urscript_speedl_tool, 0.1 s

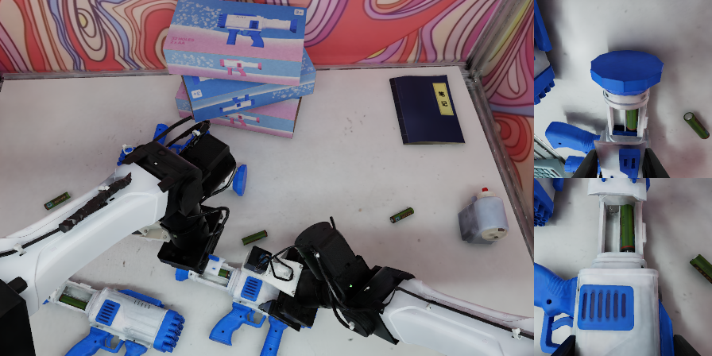R 19 745 201, -62 76 20, 32 1 95, 68. L -95 698 235, 12 98 -13, 32 9 94, 34. Camera 795, 1 87 49, 100 -2 0

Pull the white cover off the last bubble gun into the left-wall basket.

speedl(in_tool([0.000, 0.000, 0.000, 0.01, 0.04, 0.01]), a=5) # right
rq_move(183) # right
speedl(in_tool([-0.001, 0.002, 0.006, 0.00, 0.00, 0.00]), a=5) # left
rq_move(255) # left
